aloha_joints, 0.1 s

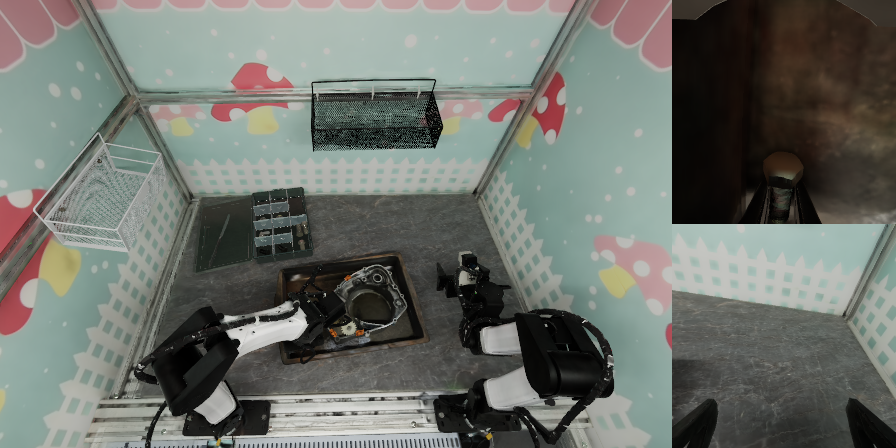R joints -4 89 12 65 -3 -9, 366 -318 112, 98 0 -21, 3 -99 15, 92. L joints -52 93 50 -49 -12 -63, 180 141 22, 13 18 -98, 22 -96 -14, 14. Camera -86 55 886, 62 -2 -79, -1 -100 1
[-0.900, 1.631, 0.876, -0.863, -0.210, -1.100, 0.16, -0.071, 1.548, 0.212, 1.136, -0.059, -0.152, 1.00]

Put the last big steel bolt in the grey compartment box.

[-0.894, 1.624, 0.871, -0.873, -0.198, -1.076, 0.00, -0.071, 1.548, 0.212, 1.136, -0.059, -0.152, 1.00]
